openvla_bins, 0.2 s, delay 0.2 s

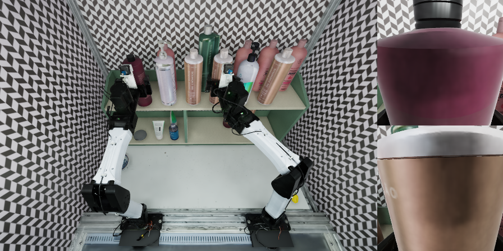R 136 -215 680, -8 -84 54, 100 -7 4, 93. L -229 -211 682, 0 -84 54, 100 -1 -1, 94. Camera 899, -1 -63 -78

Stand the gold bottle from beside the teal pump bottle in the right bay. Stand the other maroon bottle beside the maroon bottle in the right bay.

128 128 128 128 128 128 255 128 128 128 128 128 128 254
